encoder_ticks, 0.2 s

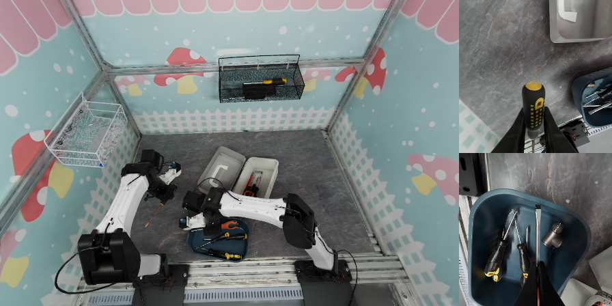R joints 70 124 106 -66 -3 -27, 149 118 85, -2 13 -99, 100 10 0, 4. L joints 1 79 66 -67 7 33, 268 290 145, 17 -11 -98, -52 -85 0, 26. Camera -109 42 890, 62 -1 -79, -3 -100 -1
2844,3456,3257,1296,2011,1746,4,2058,2945,2801,1290,2124,2419,26

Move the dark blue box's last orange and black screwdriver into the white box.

2844,3421,3291,1232,2012,1756,0,2058,2945,2801,1290,2124,2419,0
